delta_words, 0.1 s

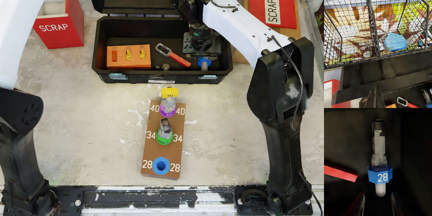R 139 647 410, 21 98 6, 97 -20 -10, 36. L -112 370 542, 18 54 82, 98 -1 -21, 0. Camera 721, 2 94 35, 100 -2 0

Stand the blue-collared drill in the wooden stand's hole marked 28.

R right 8 down 6 near 10 tipnear 3 tipright 2 open 1 L right 1 down 1 tipaway 0
